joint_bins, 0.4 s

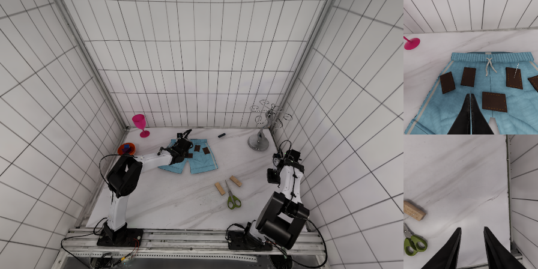R joints -32 80 60 -52 -4 -24, 261 -454 112, 29 -10 -95, -13 -99 6, 38. L joints -37 120 84 -15 -35 -29, 472 70 76, 74 14 -66, 11 -99 -9, 0. Camera -124 -89 880, 67 2 -74, 2 -100 -1

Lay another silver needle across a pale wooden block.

128 128 128 128 128 128 108 111 125 133 110 146 140 0
